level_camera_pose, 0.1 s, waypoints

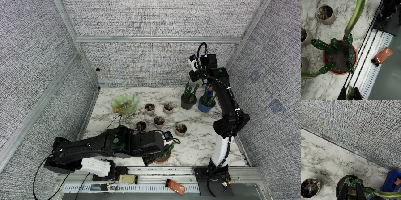R 277 529 667, -20 62 76, 90 -18 39, 11. L 29 580 185, 48 85 22, 41 1 -91, 11. Camera 876, 0 77 64, 100 -1 0
R569632417480562576590482539011 L507645296548585522541501409011

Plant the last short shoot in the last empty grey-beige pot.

R569633417481561577591481538006 L507645296547585522540501408008
